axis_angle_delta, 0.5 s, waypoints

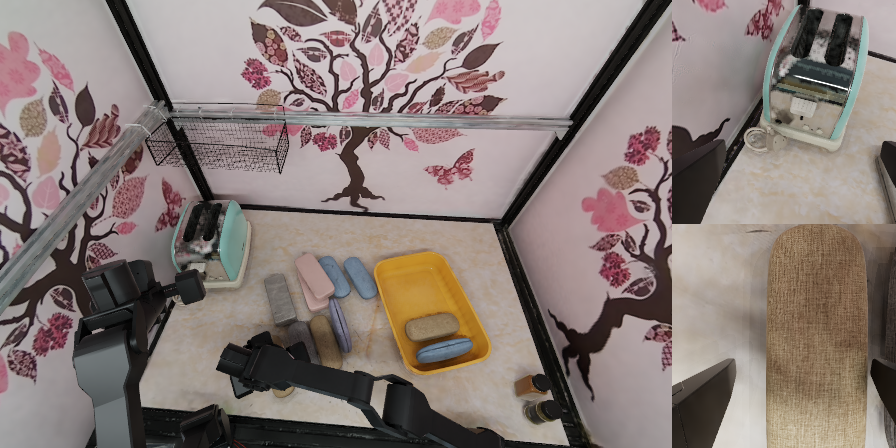R 160 199 44, 31 15 -94, 46 -89 1, 76. L 242 411 316, 73 31 -61, 39 -92 0, 86. Camera -43 18 885, 64 4 -77, 6 -100 0

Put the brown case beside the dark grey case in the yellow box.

right position: 0.2 -0.5 -1.9; rotation: -0.01 0.80 0.60 0.4; gripper: 7.7
left rotation: -0.37 0.92 -0.10 0.1
